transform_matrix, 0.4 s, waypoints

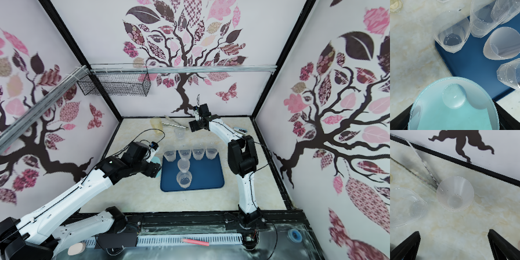R 535 -87 143, 60 27 -75, 40 -92 -1, 89. L 239 154 167, 45 -24 -86, -48 -87 -1, 78. Camera -61 -59 800, 64 -1 -77, -2 -100 0
right matrix: 0.690 0.403 0.602 0.535 0.297 -0.915 0.273 -0.087 0.661 -0.010 -0.751 0.143; gripper: 0.089
left matrix: 0.750 -0.485 0.450 0.239 -0.421 -0.875 -0.241 0.154 0.510 -0.009 -0.860 0.167; gripper: 0.078

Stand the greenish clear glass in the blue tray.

right matrix: 0.671 0.380 0.637 0.559 0.272 -0.925 0.265 -0.081 0.690 -0.005 -0.724 0.145; gripper: 0.090
left matrix: 0.679 -0.574 0.458 0.260 -0.480 -0.819 -0.314 0.118 0.555 -0.007 -0.832 0.154; gripper: 0.053
